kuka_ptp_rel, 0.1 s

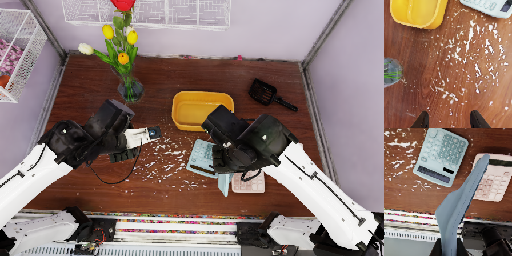R joints 47 80 92 -94 5 41, 166 -137 246, 13 6 -99, 10 -99 -5, 15. L joints -39 71 72 -63 -5 40, 237 130 211, 39 -23 -89, -91 -24 -34, 44. Camera -19 -35 840, 44 -1 -90, 2 -100 2

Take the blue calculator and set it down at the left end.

R: PTP_REL {A1 -3.15, A2 1.38, A3 1.37, A4 0.04, A5 -2.72, A6 0.47}
R: GRIP(0.0)
L: PTP_REL {A1 -0.73, A2 -0.04, A3 0.01, A4 0.30, A5 0.02, A6 -0.88}
L: GRIP(45.7)
